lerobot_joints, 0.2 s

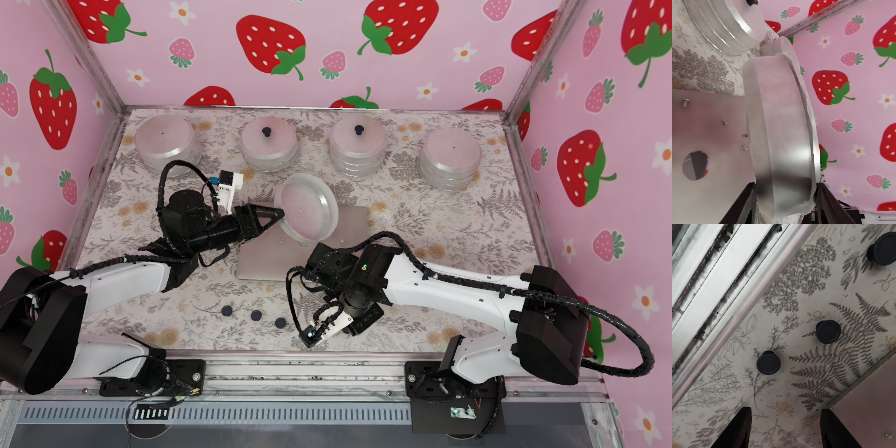R joints 64 79 54 -58 0 -66, 110 -83 87, 5 12 -99, 77 63 11, 47. L joints -24 77 27 32 36 -54, 292 67 163, 46 -86 -24, -27 -39 88, 41. Camera -144 -49 891, 50 -1 -87, 0 -100 2
{"right_j1.pos": 64.1, "right_j2.pos": 78.9, "right_j3.pos": 53.9, "right_j4.pos": -57.7, "right_j5.pos": -0.4, "right_j6.pos": -66.0, "right_grip.pos": 51, "left_j1.pos": -24.2, "left_j2.pos": 77.5, "left_j3.pos": 27.4, "left_j4.pos": 32.0, "left_j5.pos": 36.4, "left_j6.pos": -53.5, "left_grip.pos": 44}

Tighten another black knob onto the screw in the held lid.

{"right_j1.pos": 66.0, "right_j2.pos": 82.0, "right_j3.pos": 46.4, "right_j4.pos": -47.8, "right_j5.pos": 1.6, "right_j6.pos": -69.5, "right_grip.pos": 52, "left_j1.pos": -24.2, "left_j2.pos": 77.5, "left_j3.pos": 27.4, "left_j4.pos": 32.5, "left_j5.pos": 36.9, "left_j6.pos": -53.5, "left_grip.pos": 32}
